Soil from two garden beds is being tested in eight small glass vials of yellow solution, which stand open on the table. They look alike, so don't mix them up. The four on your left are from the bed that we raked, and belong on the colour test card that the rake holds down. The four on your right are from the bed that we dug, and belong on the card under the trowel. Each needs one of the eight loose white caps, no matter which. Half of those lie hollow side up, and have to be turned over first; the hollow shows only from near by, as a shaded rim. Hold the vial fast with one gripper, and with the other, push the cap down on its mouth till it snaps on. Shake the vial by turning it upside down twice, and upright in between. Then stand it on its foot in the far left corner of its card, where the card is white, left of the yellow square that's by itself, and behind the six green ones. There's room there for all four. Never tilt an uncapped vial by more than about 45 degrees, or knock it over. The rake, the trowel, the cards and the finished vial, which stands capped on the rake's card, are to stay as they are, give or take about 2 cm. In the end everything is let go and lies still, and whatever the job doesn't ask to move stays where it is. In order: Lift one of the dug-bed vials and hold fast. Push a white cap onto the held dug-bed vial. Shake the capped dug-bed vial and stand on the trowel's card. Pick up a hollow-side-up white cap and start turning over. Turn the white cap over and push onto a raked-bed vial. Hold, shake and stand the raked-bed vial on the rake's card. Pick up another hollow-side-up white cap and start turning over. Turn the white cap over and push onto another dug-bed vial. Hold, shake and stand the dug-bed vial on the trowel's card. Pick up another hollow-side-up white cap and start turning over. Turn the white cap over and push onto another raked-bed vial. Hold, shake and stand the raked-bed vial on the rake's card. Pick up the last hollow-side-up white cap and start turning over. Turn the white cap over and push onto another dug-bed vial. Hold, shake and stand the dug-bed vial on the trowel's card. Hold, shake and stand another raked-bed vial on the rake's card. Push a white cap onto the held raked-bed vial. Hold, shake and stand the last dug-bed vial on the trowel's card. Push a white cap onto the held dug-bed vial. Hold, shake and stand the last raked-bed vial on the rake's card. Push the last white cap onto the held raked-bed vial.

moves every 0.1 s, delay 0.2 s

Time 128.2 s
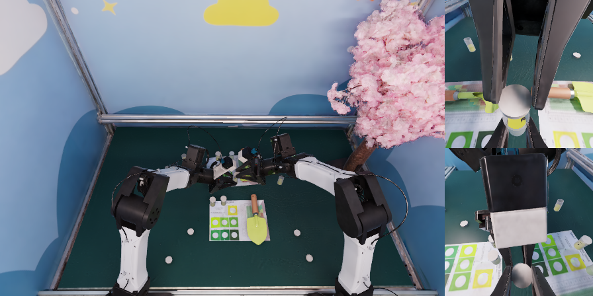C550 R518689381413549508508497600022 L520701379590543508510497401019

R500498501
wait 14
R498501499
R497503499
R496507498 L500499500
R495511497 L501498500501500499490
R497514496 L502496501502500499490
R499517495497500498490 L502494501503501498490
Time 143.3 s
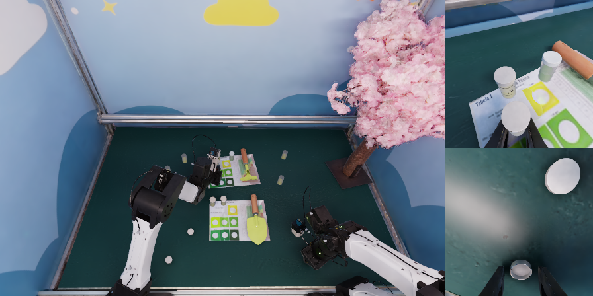C550 R579721319497600505582499557037 L502718412534547581593499462019

L509497504503504496490
L509497504503504496490
L509497504503504496490
L509497504503504496490
L508497503502503497490
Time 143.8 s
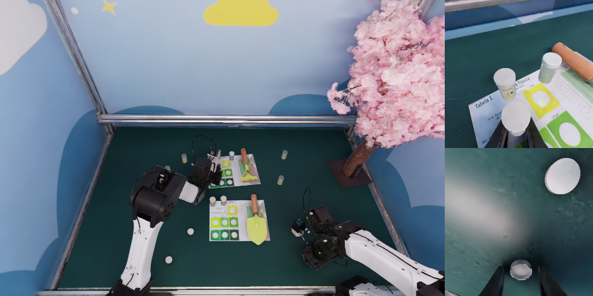C550 R579721319497600505582499557037 L503718412534546582593499462019

L506497501501503497490
L505497500501502498490
L504497500
L502497500
L501497501
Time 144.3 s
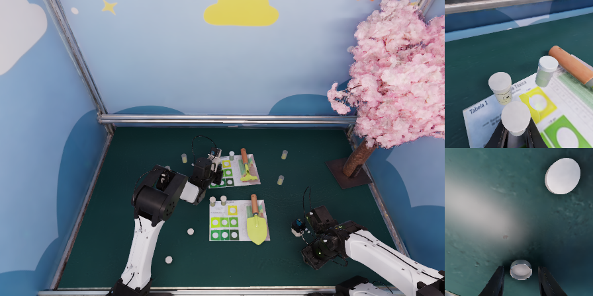C550 R579721319497600505582499557037 L504718413537544582592497460019

L501497501
L500497501
L500497501
L500497501
L500497501
L500497501
L500497501
L500498501
L500497501
L500498501
L500498501
L500498501
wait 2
R499500500500500500472
R499500500500500500472
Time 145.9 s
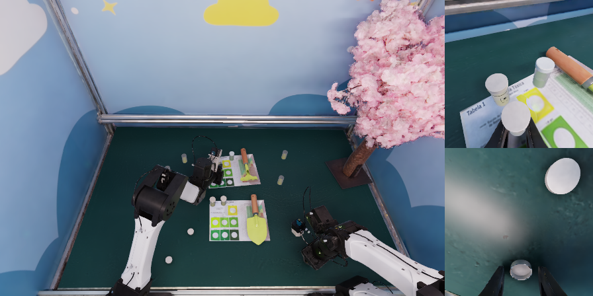C550 R579721319497600505582499557037 L505717413538543582591497460019

R499500500500500500484
R500500500500501500489
R500500500500501500489
R500500500500501500489
hold
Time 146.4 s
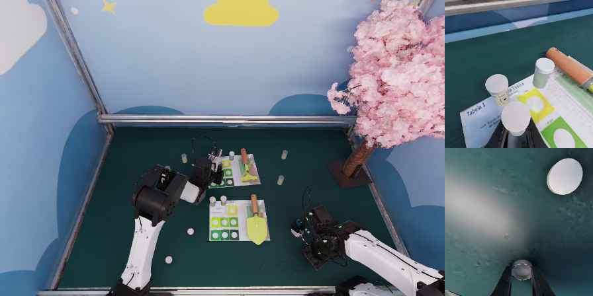C550 R579721319497600505582499557021 L505717413538543582591497459019

hold
R502488493497501499490 L500499500500500500518
R504476485493502498490 L500499500500500500518
R485454509508502508490 L499499499500500500514
R465439534523502518490 L498499497
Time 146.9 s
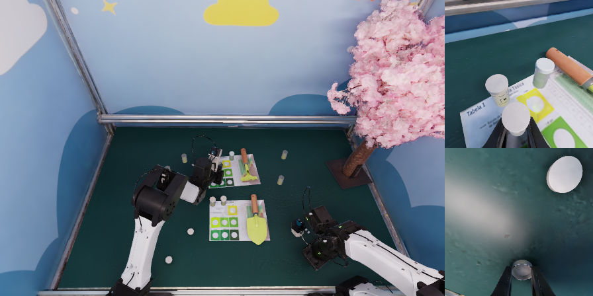C550 R579720318498600504583499556021 L505717413538543582591497459028

R444430555539501528490 L496497491
R432427566547500534490 L493495485
R427423567551500538490 L490493478
R427415568554500541490 L489485475499500500500
R431408561555499543490 L494473475496502497500
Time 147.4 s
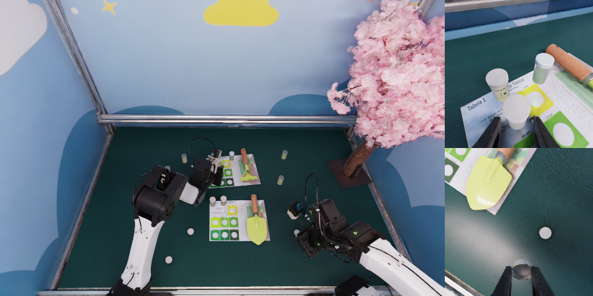C550 R565698330475589537582499558021 L504718411538544582591497460035

R436399557558499545490 L499468474492504493500
R441397549558499545490 L506459462477509477500
R445395543558499546490 L511457447462515461500
R445418540550499539490 L510457442454518453500
R444437540544498534490 L507458443451519450500
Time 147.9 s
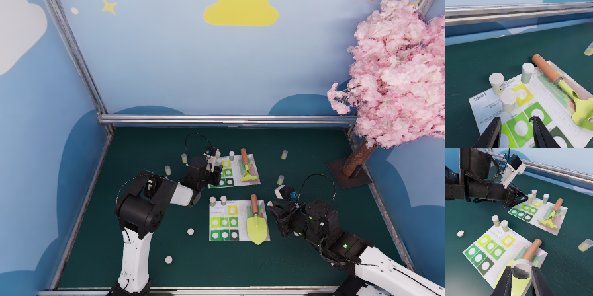C550 R542677346444542571578500562021 L504704402547544577588483456035

R449460539532498524490 L508462444451520450500
R455480538521499515490 L511459445452522449500
R467474532517500512490 L510450448455522449500
R481454523516501512490 L507441449458521449500
R490449515516501512490 L510445449461519452500
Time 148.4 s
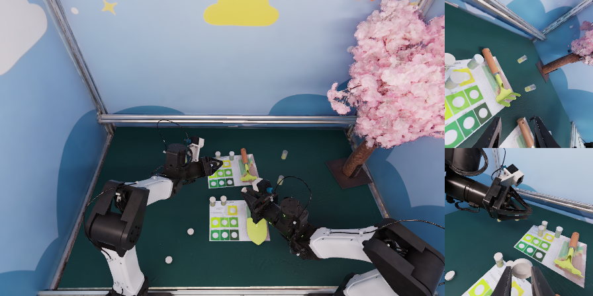C550 R523681360436520574576499565021 L504684390583531546548419468035

R496464509512501508490 L513449448465517455500
R500479505508502505490 L521467457475512469500
R501483504507502504490 L529485467485507483500
R501483504507501504490 L529497475491505493500
R501483503506501504490 L522505481494503498500
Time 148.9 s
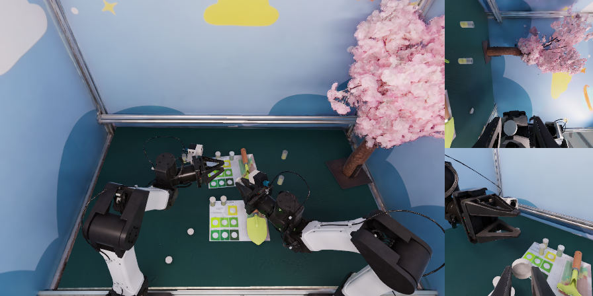C550 R519673364435509576576500565021 L509669376597497525496400503035

R501485503506501503490 L509508491495500500500
R501487503504501503490 L502508497496498501500
R501491502503501502490 L498508500497497501500
R500495502 L498508499497498501500
L498508498497499501500
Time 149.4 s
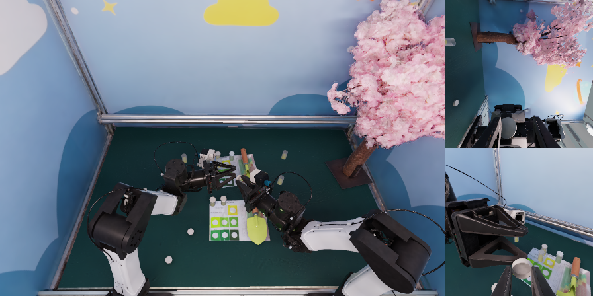C550 R519670364435503576576498565021 L517667370598493520492401507035

L498508498497499501500
L498506498
R500502500 L499504499
R500502500
R500502500
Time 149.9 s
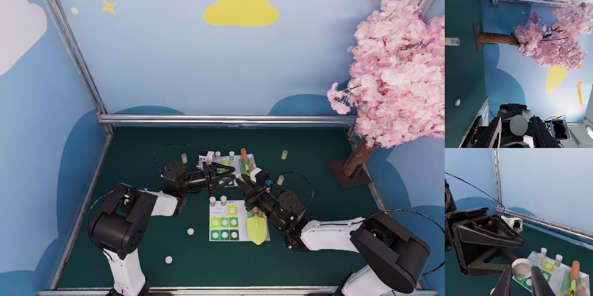C550 R519668364436501577577498564021 L516669370598494521492401509035

R500502500
R500502500
R500502500
R500502500
hold
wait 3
